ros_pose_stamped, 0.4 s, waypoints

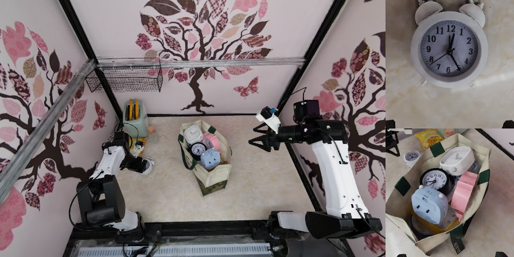R 267 -187 379, 38 73 -57, 86 -51 -7, 70. L 281 350 108, 14 -5 -99, -28 -96 0, 85. Camera -116 60 891, 64 -1 -77, -2 -100 -1
right_pose: {position: {x: 0.2673, y: -0.1870, z: 0.3786}, orientation: {x: -0.779, y: -0.425, z: -0.384, w: 0.256}}
right_gripper: {position: 0.0698}
left_pose: {position: {x: 0.2807, y: 0.3500, z: 0.1080}, orientation: {x: 0.987, y: -0.140, z: 0.075, w: 0.013}}
left_gripper: {position: 0.0850}

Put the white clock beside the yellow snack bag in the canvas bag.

right_pose: {position: {x: 0.2674, y: -0.1870, z: 0.3788}, orientation: {x: -0.779, y: -0.425, z: -0.384, w: 0.256}}
right_gripper: {position: 0.0696}
left_pose: {position: {x: 0.2844, y: 0.3487, z: 0.0414}, orientation: {x: 0.986, y: -0.148, z: 0.074, w: 0.014}}
left_gripper: {position: 0.0856}
